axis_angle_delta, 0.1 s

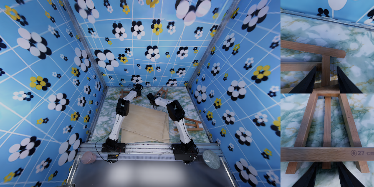R 477 -120 17, 52 -34 -78, -53 -85 2, 47. L 595 123 32, 56 4 -82, 16 -99 5, 49. Camera -114 48 905, 64 3 -77, 1 -100 -3

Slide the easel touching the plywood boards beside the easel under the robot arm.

right position: 0.0 0.1 0.0; rotation: 0.03 0.20 -0.98 0.3; gripper: 4.7
left position: 0.0 0.0 0.0; rotation: 0.16 0.32 -0.93 0.1; gripper: 4.8
